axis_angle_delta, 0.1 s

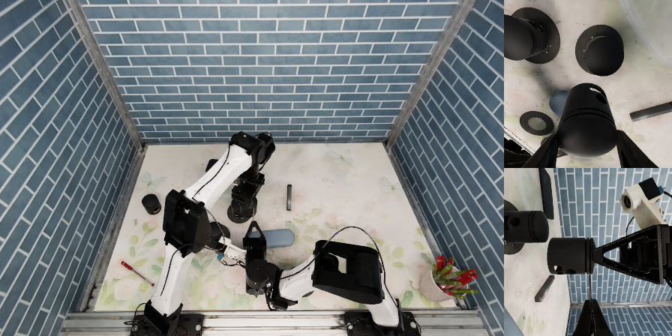R 254 54 146, 100 2 0, 0 2 100, 2. L 340 71 162, -1 2 -100, 89 -45 -2, 56. Camera -130 62 889, 64 0 -77, -1 -100 0

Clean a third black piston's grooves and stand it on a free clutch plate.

right rotation: 0.23 -0.31 0.92 0.1; gripper: 0.0
left position: 0.0 -0.2 0.0; rotation: -0.04 0.00 1.00 13.5; gripper: 1.5
